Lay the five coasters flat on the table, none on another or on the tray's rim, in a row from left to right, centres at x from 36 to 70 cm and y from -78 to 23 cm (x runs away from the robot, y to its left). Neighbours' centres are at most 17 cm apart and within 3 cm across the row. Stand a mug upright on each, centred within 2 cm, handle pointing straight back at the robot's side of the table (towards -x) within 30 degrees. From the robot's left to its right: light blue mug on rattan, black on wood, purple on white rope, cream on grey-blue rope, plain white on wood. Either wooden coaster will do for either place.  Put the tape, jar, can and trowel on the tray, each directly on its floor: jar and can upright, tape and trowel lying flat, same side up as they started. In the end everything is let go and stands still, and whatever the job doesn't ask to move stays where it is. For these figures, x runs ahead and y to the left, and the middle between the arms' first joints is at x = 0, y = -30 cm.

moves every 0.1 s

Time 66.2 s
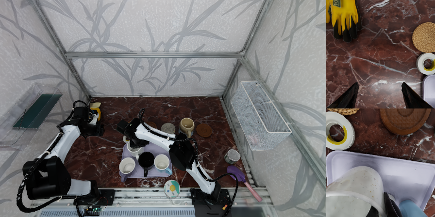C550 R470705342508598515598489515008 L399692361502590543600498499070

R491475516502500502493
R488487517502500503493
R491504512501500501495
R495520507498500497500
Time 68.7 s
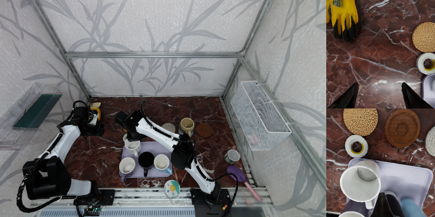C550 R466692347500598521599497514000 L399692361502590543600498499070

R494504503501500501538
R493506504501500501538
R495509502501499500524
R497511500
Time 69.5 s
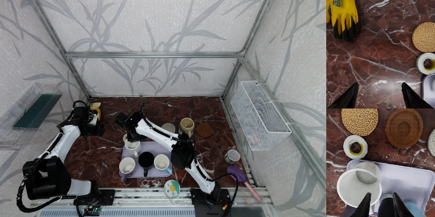C550 R465695347500598522599497514038 L399692361502590543600498499070

R498499500
R498499500
hold
R493507500500500501500
R487515500499500502500
R489529499498500500500
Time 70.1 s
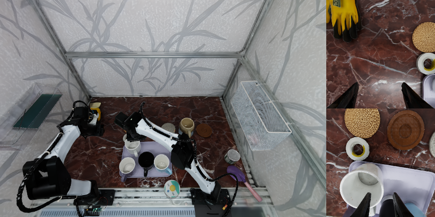C550 R464695348498597523599499514038 L399692361502590543600498499070

R492543498497500498500
R499545494495500494500
R503538492495500493500
R500526494496500495500
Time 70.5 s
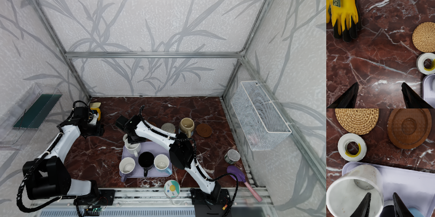C550 R465702348501598521599496515038 L399692361502590543600498499070

R500523494496500496500
R499520495497500496491
R499520495497500496491
R499520495497500496482
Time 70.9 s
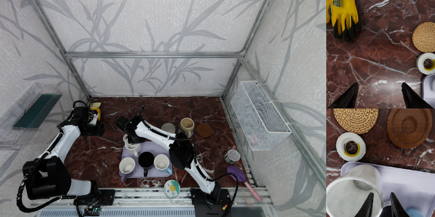C550 R465703348501598521599496515026 L399692361502590543600498499070

R499520495497500496482
R499518495497500497485
R500512496497500498489
R500505498498501499491
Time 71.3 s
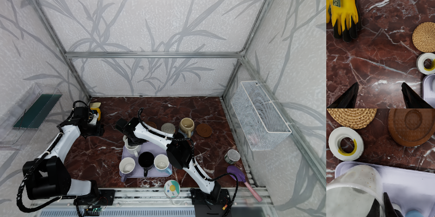C550 R465707347504598519599493515007 L399692361502590543600498499070

R500503498499501500494
R500502498499501500495
R500502498499500500495
R504497496498500498494
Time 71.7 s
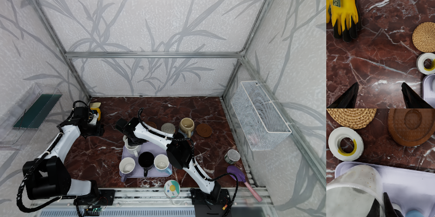C550 R465707347504598519599493515007 L399692361502590543600498499070

R509491494497500496494
R508481495498500498494
R508472495
R502467497501499502494
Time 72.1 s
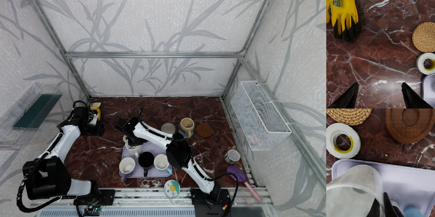C550 R466706345508598516598490514007 L399692361502590543600498499070

R494463503503499507494
R490466505505499509494
R491470505505499508494
R493473504504499507494
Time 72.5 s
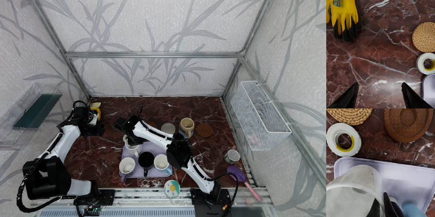C550 R466704345507598516598490515007 L399692361502590543600498499070

R493474504504499507494
R493474504504499507494
R493474505504499507494
R494476504504499506494
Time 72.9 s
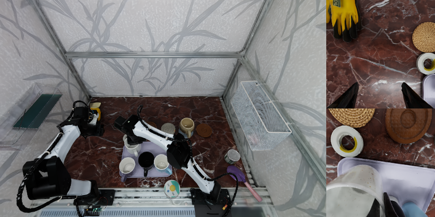C550 R465702346505598517599492514007 L399692361502590543600498499070

R496480503503499505494
R499485501502500503494
R500488500502500503494
R500488501502500503494
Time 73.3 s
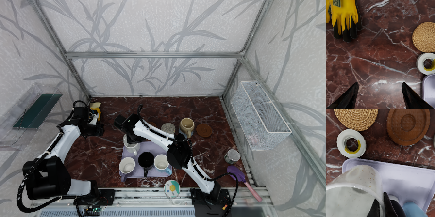C550 R464699346503598519599494515007 L399692361502590543600498499070

R500490501
R500497501
R500505501
R500509500
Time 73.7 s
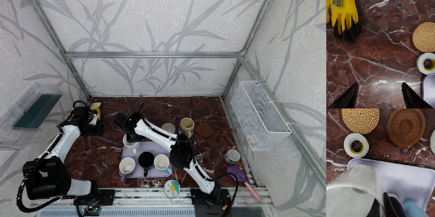C550 R464696346501598520599496515007 L399692361502590543600498499070

R500508500
R499506501
R499504501
R499503501
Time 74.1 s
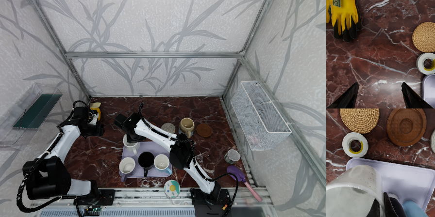C550 R464697346501598520599496515007 L399692361502590543600498499070

R499503501
R500503500
R500503500
R504499510502503501494
R507495519505505504494
R519490525506509505494
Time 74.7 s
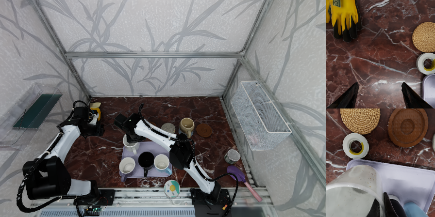C550 R465699347501598520599497514007 L399692361502590543600498499070

R531482529507512506494
R532472529507512507494
R533464527508512508494
R534465521507511508494
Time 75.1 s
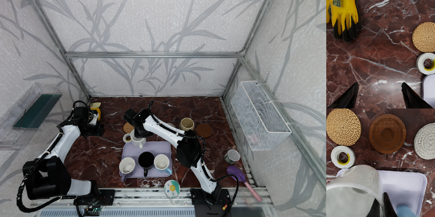C550 R475695354500597523600499503007 L399692361502590543600498499070

R539470516505511506494
R528478510503508504494
R529480507502507504494
R533481503501506503494
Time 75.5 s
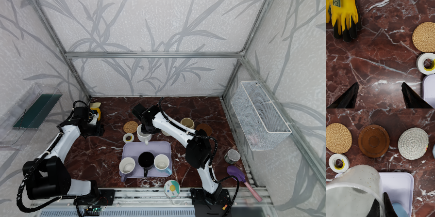C550 R485690356500597525600501496007 L399692361502590543600498499070

R543481499499506502494
R535479500499505502494
R537479501499503502494
R538482499499502501494
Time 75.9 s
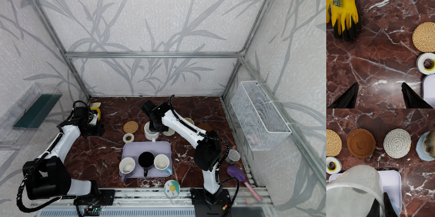C550 R496686357500597524600502491007 L399692361502590543600498499070

R544485496498501500494
R535486496
R535486500499501501494
R536487502
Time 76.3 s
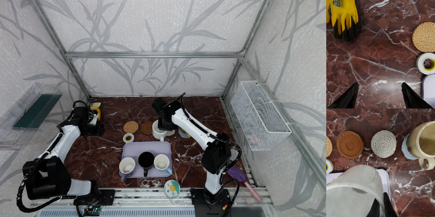C550 R508682357502597523599501488007 L399692361502590543600498499070

R542489502498500501494
R547489505
R547489506498499501494
R545490506
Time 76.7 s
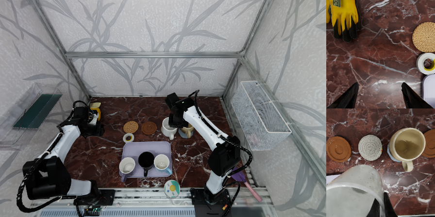C550 R522679360502597522599501485007 L399692361502590543600498499070

R543492505497498501494
R542494505497498501494
R542494505497498501494
R527495501498497501494
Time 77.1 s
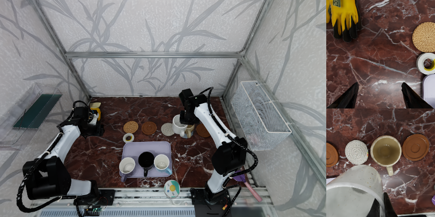C550 R537679363504598520599499483007 L399692361502590543600498499070

R527494501499497501494
R530492503499498502494
R537491505499499502494
R530491504
